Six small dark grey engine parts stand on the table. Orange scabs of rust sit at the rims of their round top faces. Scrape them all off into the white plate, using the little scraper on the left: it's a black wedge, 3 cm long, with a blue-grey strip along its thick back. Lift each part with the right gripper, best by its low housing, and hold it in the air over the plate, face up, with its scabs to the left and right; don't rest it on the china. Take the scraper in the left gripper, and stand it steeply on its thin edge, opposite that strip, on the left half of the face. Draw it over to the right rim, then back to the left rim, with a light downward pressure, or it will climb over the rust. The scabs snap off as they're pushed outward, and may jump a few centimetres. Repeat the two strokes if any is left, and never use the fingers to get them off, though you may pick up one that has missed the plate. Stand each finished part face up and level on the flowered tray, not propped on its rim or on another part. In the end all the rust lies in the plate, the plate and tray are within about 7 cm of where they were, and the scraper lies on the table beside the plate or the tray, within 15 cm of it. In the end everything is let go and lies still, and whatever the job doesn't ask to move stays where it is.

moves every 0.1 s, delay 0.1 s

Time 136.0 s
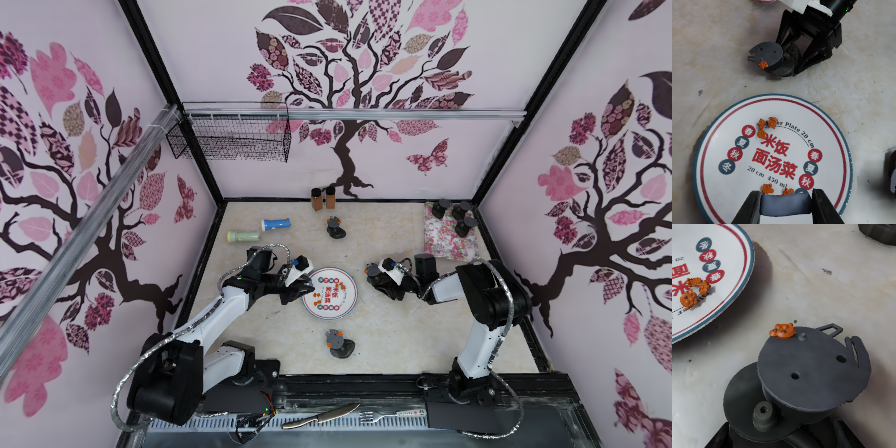C551 R545725362426556537545500589055 L487695344581553525533494406030

R501503498
hold
R498498501
R498498501500500501490
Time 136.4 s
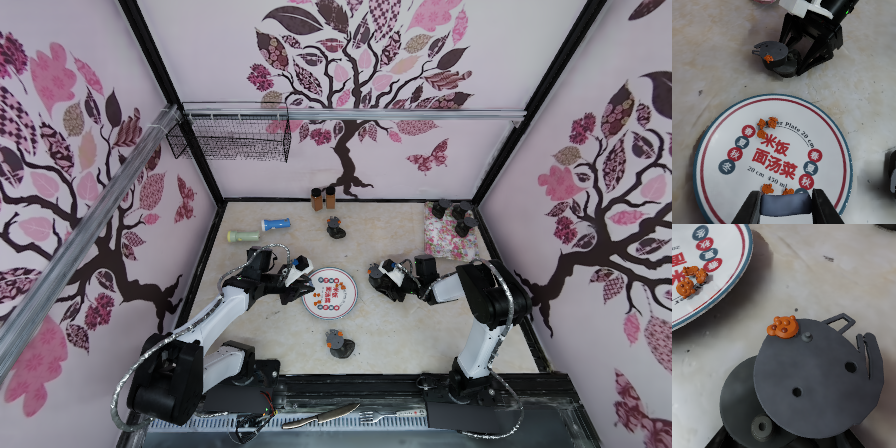C551 R546726361427558536546501589055 L487695344581553525533494406030

R498498501
R498498501
R498498501
R498498501
R500479500
R501461500
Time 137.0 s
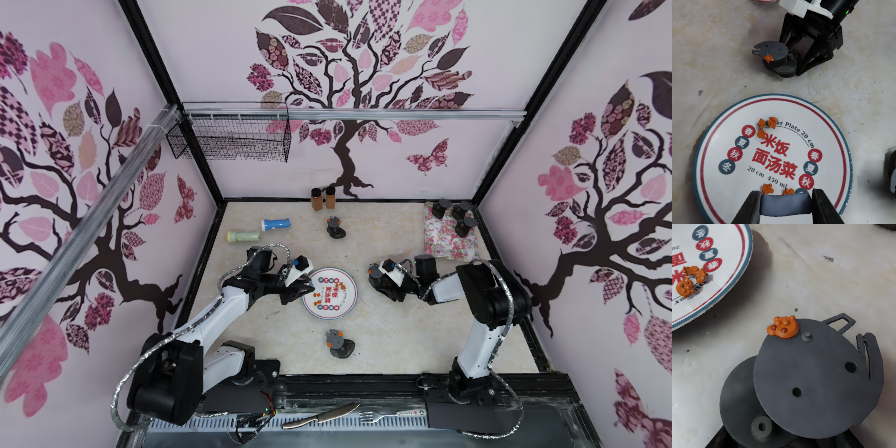C551 R546726361427558536546501589055 L487695344581553525533494406030

R501443500
R499428505505499503490
R494431516511497505490
R492440523515497507490
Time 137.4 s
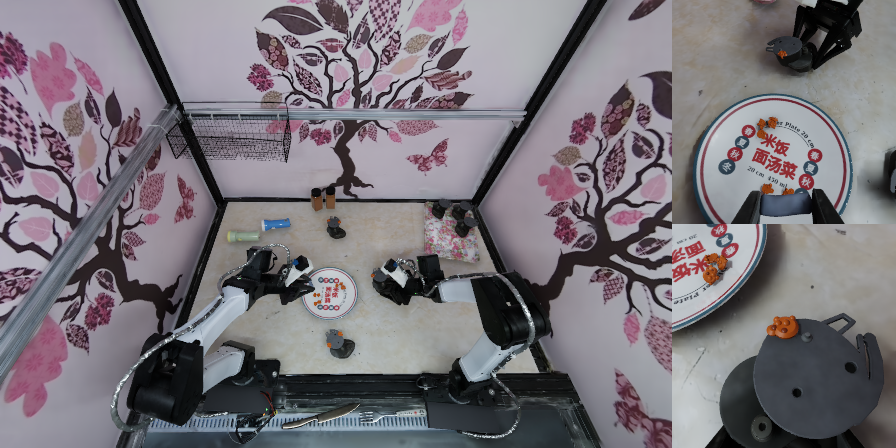C551 R549721355432567530549511587055 L487695344581553525533494406030

R490455523515496507490
R491461521515496507490
R490459523517496508490
R489457526519496508490
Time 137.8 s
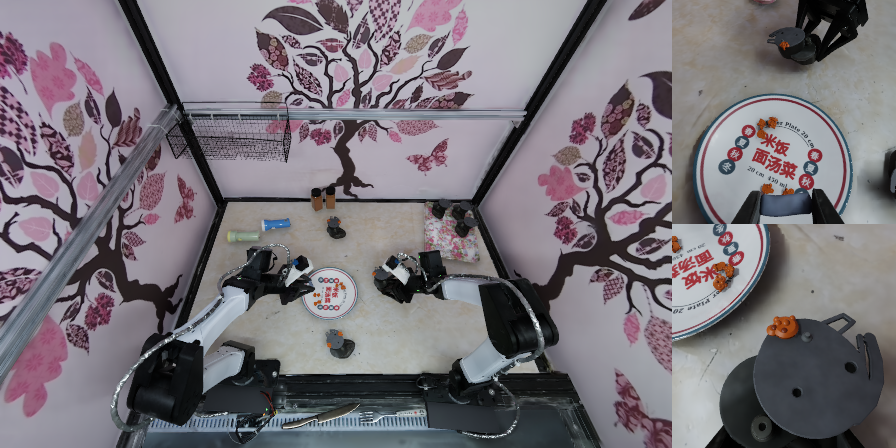C551 R549718354432568528549513586055 L487695344581553525533494406030

R489458526519496508490
R489462522517496508490
R476473507513494506490
R464487492508492503490
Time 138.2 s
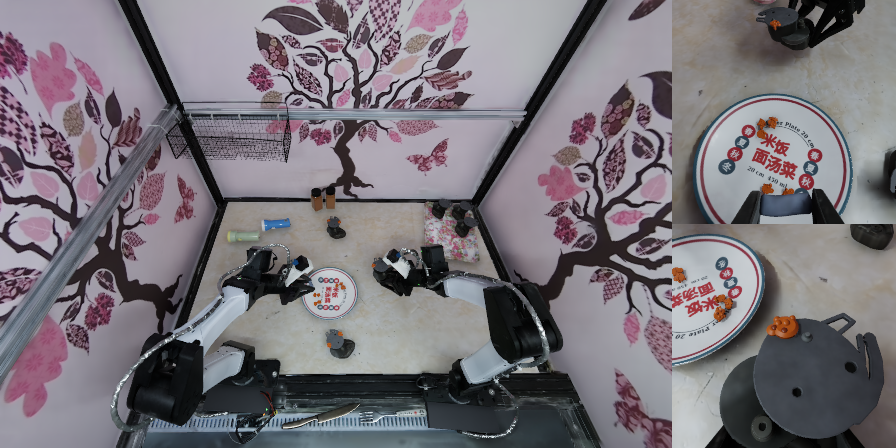C551 R548710359429562534547506588055 L487695344581553525533494406030

R454496480504491501490
R451502475501491500490
R457506476500494499490
R460509478500496498490
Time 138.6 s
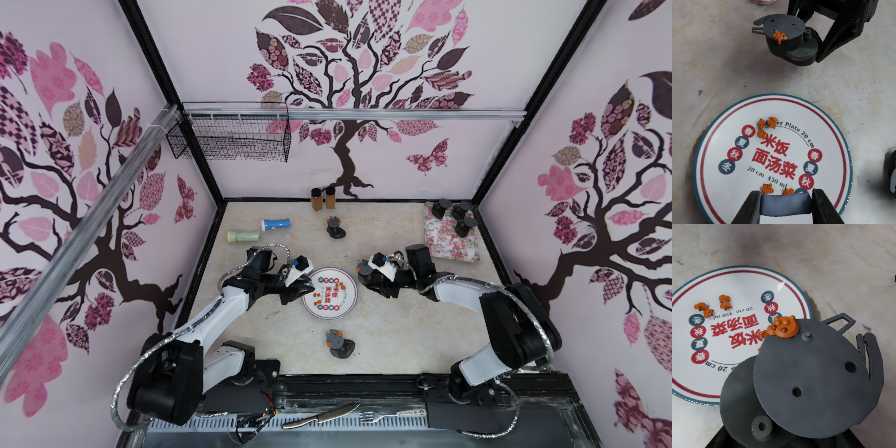C551 R532707353422558526533503594055 L487695344581553525533494406030

R462511480500497498490
R462514481499498498490
R467520490499500497490
R472524498499503497490
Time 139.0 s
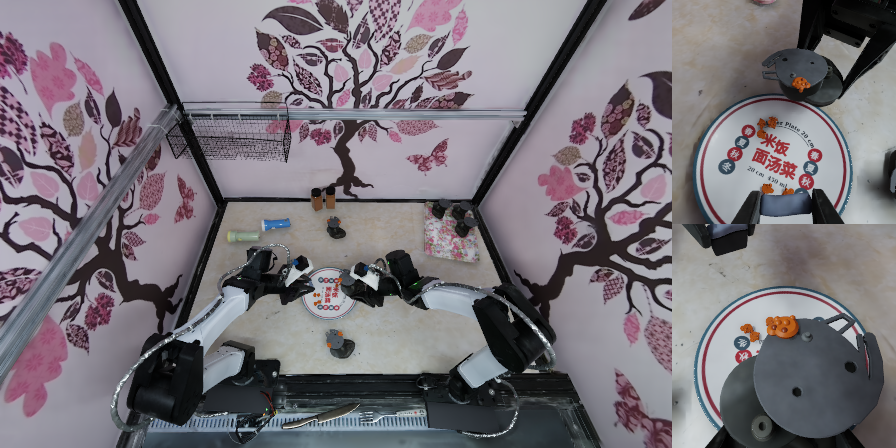C551 R519707344420557517523503597055 L487695344581553525533494406030

R479522508501505498490
R482516515503506499490
R486509517504506500490
R488505516505505501490
